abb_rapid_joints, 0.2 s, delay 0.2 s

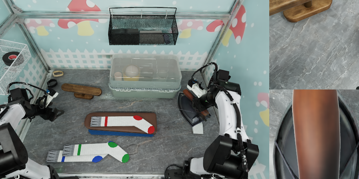R joints -21 80 75 -68 -12 -46, 287 -376 198, 34 9 -94, 43 -90 7, 27. L joints 22 91 59 -36 35 54, 358 349 116, 51 -41 -76, -62 -79 1, 90. Camera -114 -30 871, 61 -6 -79, -7 -100 2
T_ROB_R: MoveAbsJ [-20.9,79.9,74.8,-68.1,-12.3,-45.9], vmax, fine, tool0;
T_ROB_R: g_MoveTo 27.3;
T_ROB_L: MoveAbsJ [22.1,90.8,59.2,-35.6,34.8,54.2], vmax, fine, tool0;
T_ROB_L: g_MoveTo 89.8;

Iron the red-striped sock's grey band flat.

T_ROB_R: MoveAbsJ [-7.1,80.1,73.4,-70.9,-16.3,-49.5], vmax, fine, tool0;
T_ROB_R: g_MoveTo 0.0;
T_ROB_L: g_MoveTo 89.2;
